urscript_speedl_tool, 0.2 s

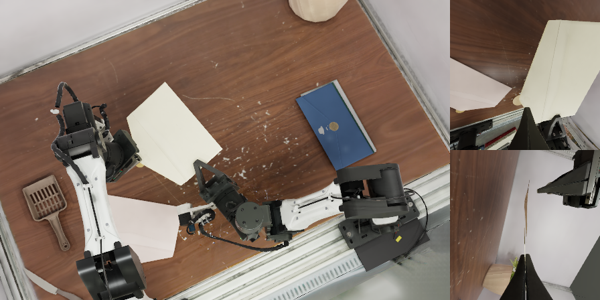R -54 1217 333, -61 9 78, -28 -96 -10, 2. L -196 1213 349, 42 88 20, 68 -45 58, 0. Camera 1398, 0 96 29, 100 0 0

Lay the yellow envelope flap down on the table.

speedl(in_tool([0.004, -0.037, 0.003, -0.01, 0.00, 0.66]), a=5) # right
rq_move(255) # right
speedl(in_tool([0.003, -0.043, -0.041, -0.29, 0.00, 0.00]), a=5) # left
rq_move(255) # left
